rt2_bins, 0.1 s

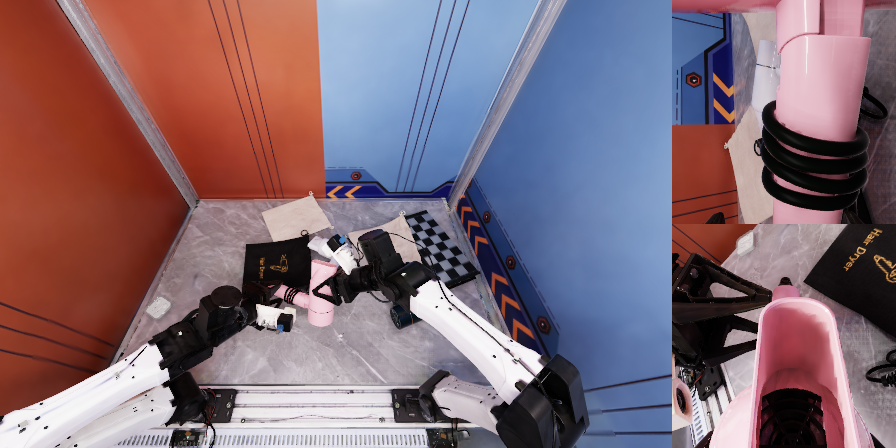R 230 -31 216, 12 83 -55, 72 -45 -53, 65. L 235 97 167, 70 -53 -48, -52 8 -85, 52. Camera -55 -63 793, 65 0 -76, 0 -100 -1

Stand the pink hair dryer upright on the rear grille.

0 128 128 128 128 128 128 192 123 131 124 127 126 126 112
